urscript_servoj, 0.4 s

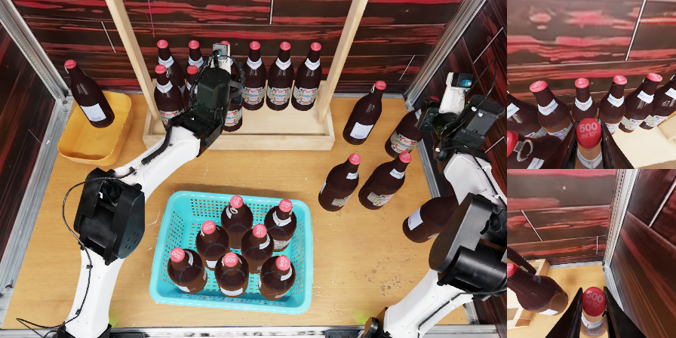R joints -25 110 80 11 -18 -6, 542 -494 221, 94 -8 -34, -9 -100 0, 28. L joints -29 133 112 8 -21 -6, 618 28 238, 97 -12 -22, -12 -99 1, 29. Camera -7 -12 867, 48 -4 -88, -1 -100 3
servoj([-0.4349, 1.9283, 1.3929, 0.1842, -0.3223, -0.1082]) # right
rq_move(178) # right
servoj([-0.5096, 2.3174, 1.9519, 0.1370, -0.3706, -0.1119]) # left
rq_move(177) # left

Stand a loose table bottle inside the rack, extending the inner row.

servoj([-0.4359, 1.9168, 1.3999, 0.2185, -0.3227, -0.1090]) # right
rq_move(255) # right
servoj([-0.5088, 2.3093, 1.9505, 0.1045, -0.3703, -0.1111]) # left
rq_move(255) # left
